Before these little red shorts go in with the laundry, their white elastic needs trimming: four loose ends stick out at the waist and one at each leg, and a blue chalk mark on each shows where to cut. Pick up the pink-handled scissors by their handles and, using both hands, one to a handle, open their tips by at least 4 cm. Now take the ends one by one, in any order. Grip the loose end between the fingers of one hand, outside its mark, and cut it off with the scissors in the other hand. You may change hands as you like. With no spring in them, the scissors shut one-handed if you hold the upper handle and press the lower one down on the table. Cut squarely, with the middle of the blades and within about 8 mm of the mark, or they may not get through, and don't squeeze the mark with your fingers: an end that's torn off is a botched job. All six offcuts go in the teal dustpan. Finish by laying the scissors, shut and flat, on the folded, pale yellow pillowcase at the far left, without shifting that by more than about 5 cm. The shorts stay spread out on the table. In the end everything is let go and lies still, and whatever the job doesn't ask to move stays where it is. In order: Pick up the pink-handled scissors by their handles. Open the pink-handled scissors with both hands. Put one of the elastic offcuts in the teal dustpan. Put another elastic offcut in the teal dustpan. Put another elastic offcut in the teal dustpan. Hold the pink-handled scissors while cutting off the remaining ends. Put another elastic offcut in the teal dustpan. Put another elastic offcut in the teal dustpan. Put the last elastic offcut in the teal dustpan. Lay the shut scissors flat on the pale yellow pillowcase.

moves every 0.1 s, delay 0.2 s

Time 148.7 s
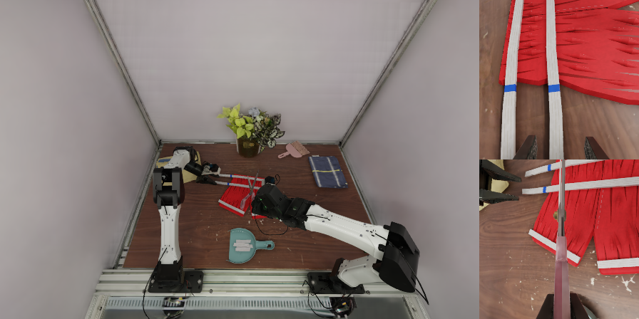C550 R517684343459575551588547500009 L472714389576565490479509403036

L500503504499499493500
L500500504500499493500
L500498504500499494500
L500496503500499494500
L500495503500499494500
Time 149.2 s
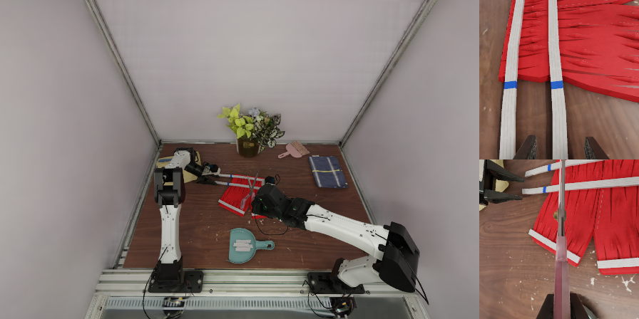C550 R517684343459575551588547500009 L472716390577563489480509403036

L500496502500499494500
L500497501499499494500
L499497500499499496500
L500498499499499497500
L501497499
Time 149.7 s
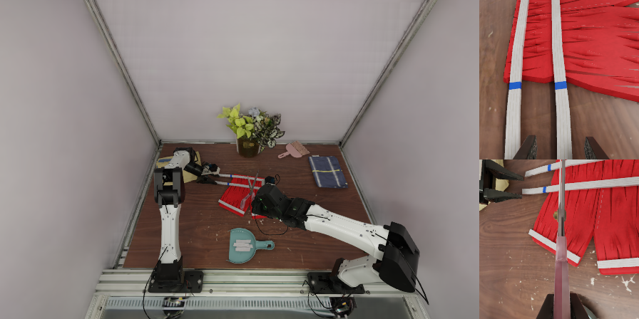C550 R517684343459575551588547500009 L472716391579561491481510402036

L501498498
L501499498
hold
hold
L500504498
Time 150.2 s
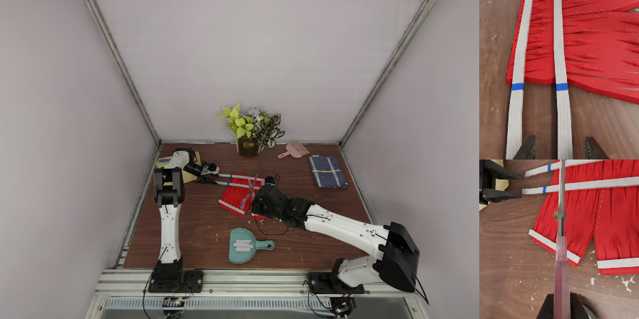C550 R517684343459576551588547500009 L472715391580559491481510402036

L500507498
L500510498
L500511500
L500511501
L500513501
L500515501
L500515501500499501500
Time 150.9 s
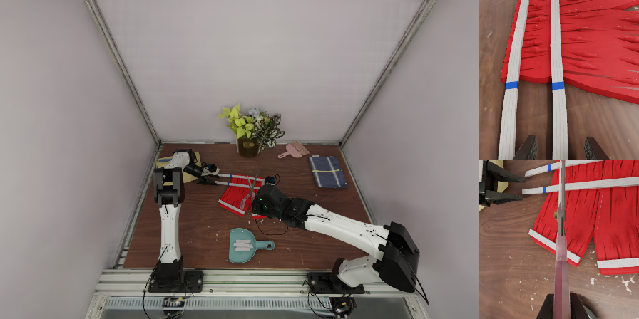C550 R517684343459576551588547500009 L472717390580559490481510402036

L501512501
L500510501
L500508501
L500507501
L500507500
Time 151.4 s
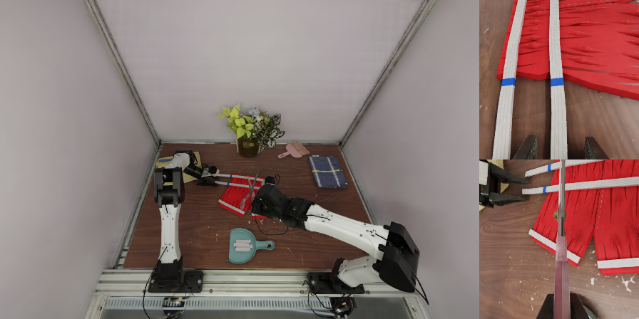C550 R517684343459576551588547500009 L472719390580559491481510402036

L500506500
L500505500
L500503500
L500502500
hold
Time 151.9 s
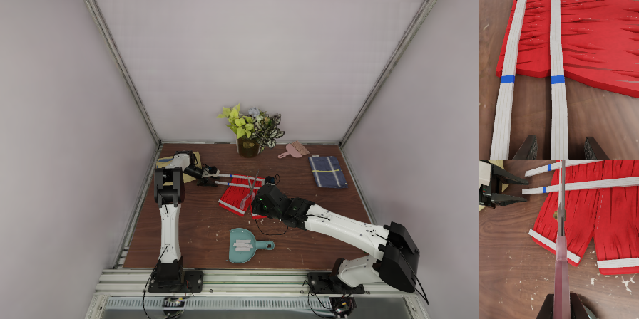C550 R517684343459576551588547500009 L472720390580559491482510402036

hold
L500502500500501500484
L500503500500501500484
L500502500500501500480
L500499501501501500488
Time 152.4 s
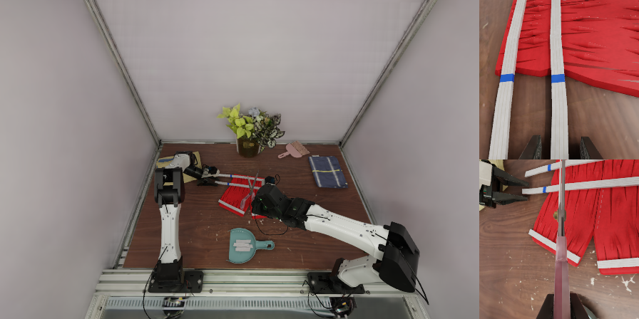C550 R517684343459576551588547500009 L472721390580559491482509402021

L500499501501501500495
hold
hold
hold
L500496501502501503500
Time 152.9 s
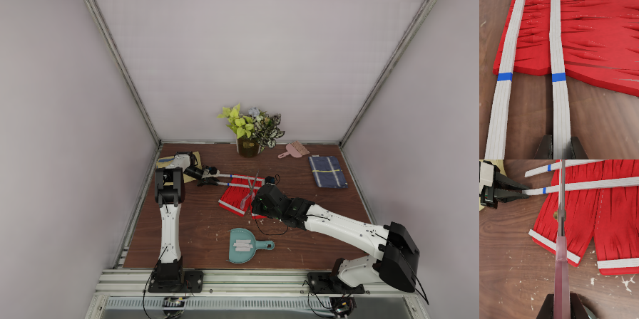C550 R517684343459576551588547500009 L472721390580559491482509402012

L501494500502501505500
R487498496501507504492 L502488501503502511500
R474497492501514507492 L502482502504503517500
R463495490502520510492 L504475502506504523500
R459488495504525513492 L505470502506505525500
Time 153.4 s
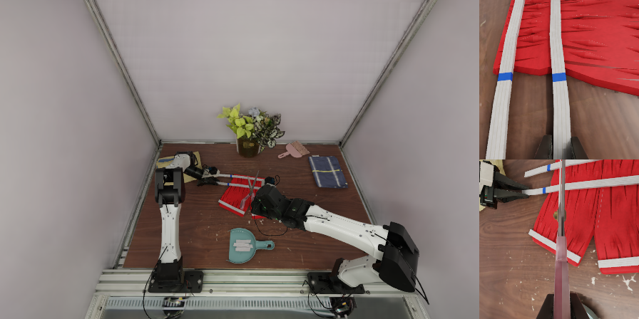C550 R514686341461576552588547497009 L472721390578562490481508402012

R460482501506528515492 L506468501506504525500
R461481504507530516492 L505469501506503525500
R465494509506525513492 L503470499505501523500
R469507513505520510492 L503470499505501523500
R480511515504515507492 L501474499505500518500
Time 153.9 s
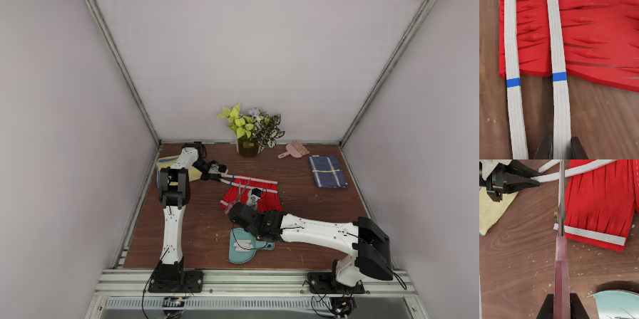C550 R495686335466570563579558479009 L477714391558581490471509405012

R480515517503511505492 L502475498505500517500
R476514518504507505492 L503475498505500517500
R473514518504505505492 L503474498505501517500
R474517518504504504492 L506472497506501519500
R475517517503503503492 L509472496506501520500
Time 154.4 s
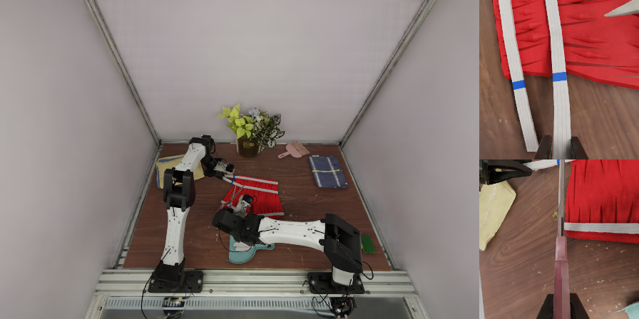C550 R486698338471569566575560471009 L480708392540591492466507406012

R480510521504503504492 L505477497505500515500
R488509523502502503492 L501482497503499509500
R498506527 L495490498501497505500
R501503529 L493491500501496502500
R500500523 L494491502502497502500
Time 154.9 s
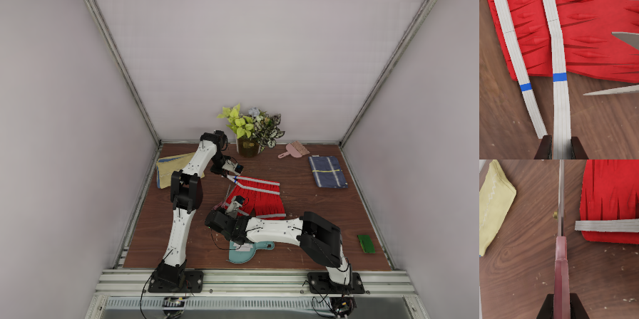C550 R481704344471566569572563470009 L484704390525597495460505408012

R498499519 L494491502502497501500
R497499516 L494491502502498501500
R497500516 L495491503502498501500
R498500516 L496491503503499501500
R498500515502500499492 L498492503503499500500
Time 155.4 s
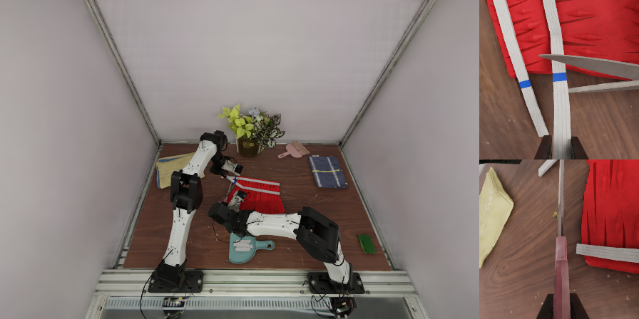C550 R482706350471566569572563470009 L483704390524597494462504407012

R496501514504501499492 L499493502
R496500512504502499492 L500495502
R496501511506504498492 L501499501
R496501509507506497492 L502502501
R497500508507505497492 L503502501
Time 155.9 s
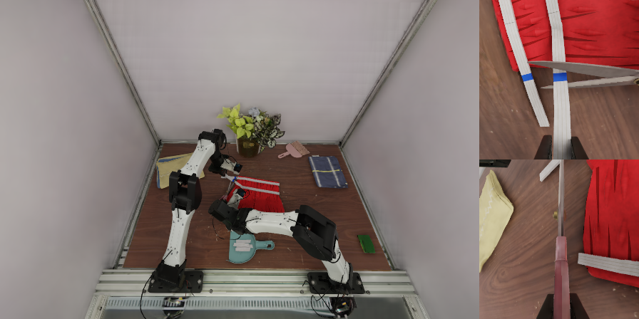C550 R481707353472565570572563470009 L482701390523597497463505407012

R499498507505504498492 L503501501
R500496505503503499492 L503500501
R500496505503502499492 L502500501
R500496505502502499492 L502500500
R500497505502502499492 L502500500
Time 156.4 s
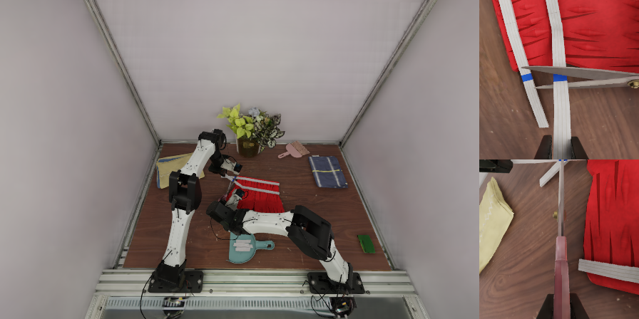C550 R481708355475563574572563470009 L482701391523597497463506407012

R500497504 L502500500
R502499503 L502500499
R502501501 L502500499
R502502501
R501501500
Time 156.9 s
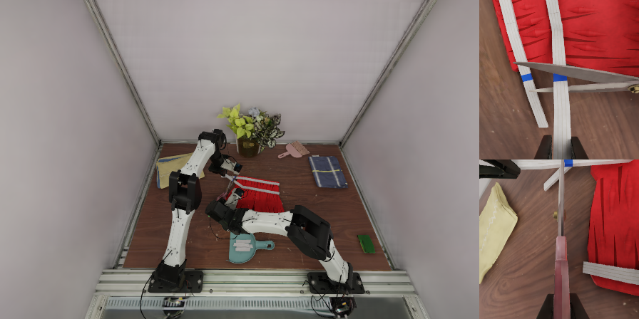C550 R480707356476562575572563471009 L482701391523597497463506407012

R501502500
hold
hold
hold
hold
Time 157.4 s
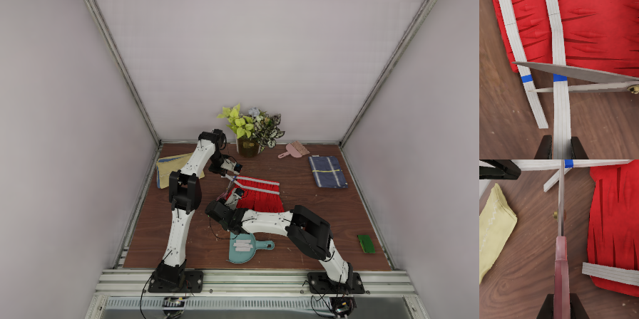C550 R480707356477562575572563470009 L482702391524597497463506407012

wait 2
R503501498498498500492
R506500497496496501492
R506500496496496501492
R505500495496496501492
R504495496497496502492
R502494496499498502492
R500495497501499502492
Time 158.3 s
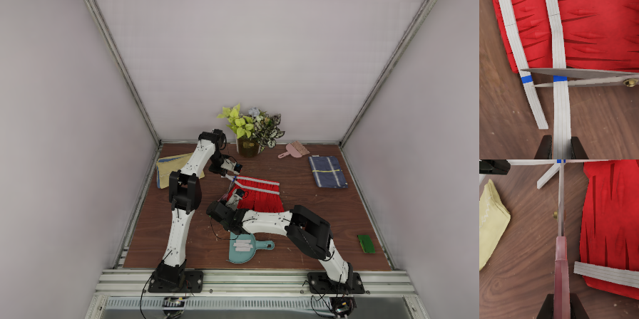C550 R482709356477563574573562470009 L482702391524597497463506407012

R500495497
R501494497
R502494499
R502494499
R502494499
R501494498
R501494498
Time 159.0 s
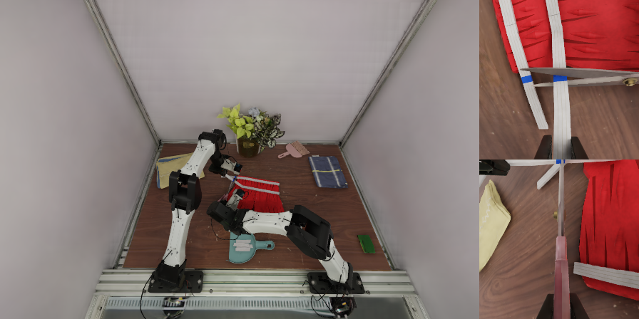C550 R482709356477562575572562471009 L482702391524597497463506407012

R500494499
R499493500
R498494500
R498494499
R498496499
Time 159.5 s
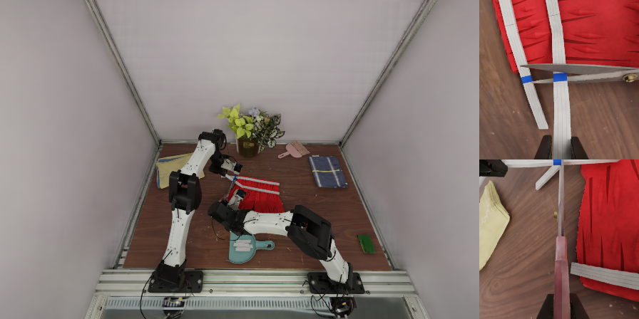C550 R483709355476562575573562471009 L482702391524597497463506407012

R499498500
hold
hold
hold
R498501501503503498492
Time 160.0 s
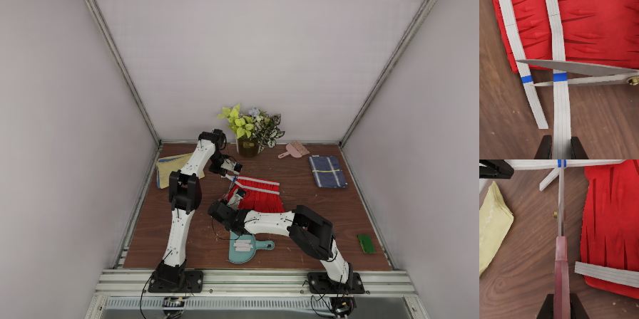C550 R482708355476562575572563471009 L482701391524597497463506407012

R497502503506506497492
R496504505508508496492
R495507506509510496492
R498512508510511495492 L499502500
R500514508510511495492 L499503500
R501514508510511495492 L499503500
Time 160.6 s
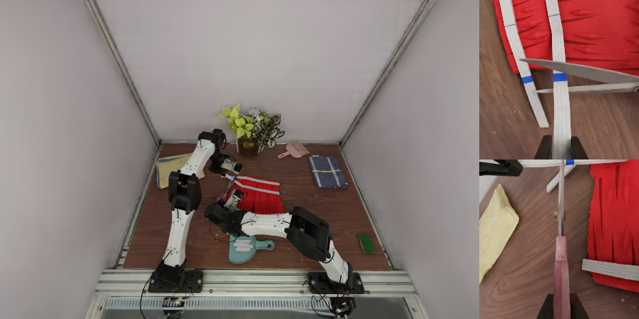C550 R480707355479559578572563472009 L483701391525597497463507407012

R501513508510511495492 L499503500
R502513509510511495492 L499503500
R502513508511512495492 L499503500
R504510507509510495492 L499503500
R506509507507508495492 L499503500
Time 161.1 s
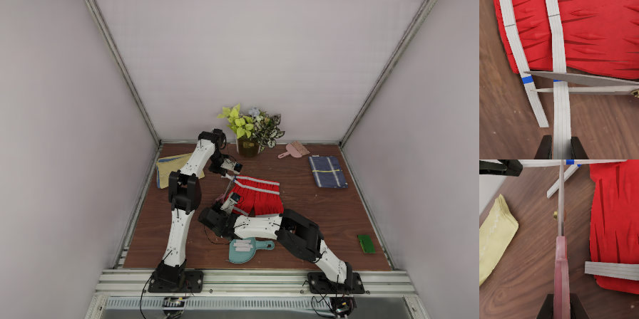C550 R477710356486553584572564471009 L483701391525597497463507407012

R508507506506507496492 L499503500
R508506505505506496492 L499502500
R508506505505506496492 L499502500
R508506506505506496492 L499502501
R508506505505506496492 L499502501
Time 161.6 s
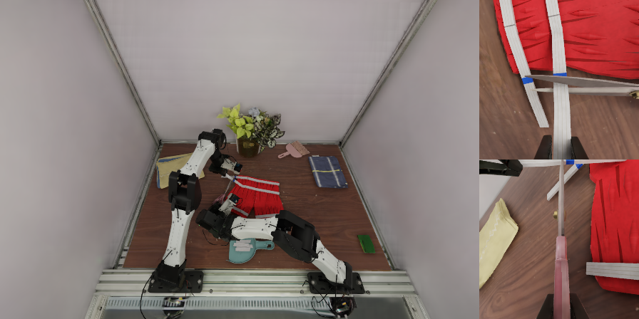C550 R477710356488551585571564471009 L483701390525597497463507407012

R508504505504505496492 L499502501
R508503503503504497492 L498502501
R507503502502502497492 L498502501
R507502502502502497492 L497502502
R506502502501502497492 L497502502
